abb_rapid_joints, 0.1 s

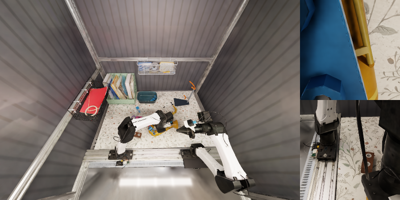R joints 3 44 55 -79 -73 -66, 94 -136 299, 1 96 -28, 100 -2 -2, 0. L joints -62 112 93 -70 -1 12, 173 -28 108, 1 -2 -100, -96 -28 0, 14. Camera -125 54 897, 63 0 -77, -1 -100 -1
T_ROB_R: MoveAbsJ [3.3,44.5,55.0,-78.8,-73.1,-66.2], vmax, fine, tool0;
T_ROB_R: g_MoveTo 0.0;
T_ROB_L: MoveAbsJ [-62.0,111.6,93.1,-69.8,-1.3,12.3], vmax, fine, tool0;
T_ROB_L: g_MoveTo 14.5;

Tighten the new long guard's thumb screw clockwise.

T_ROB_L: MoveAbsJ [-62.1,112.5,90.9,-66.8,-1.6,49.5], vmax, fine, tool0;
T_ROB_L: g_MoveTo 0.0;
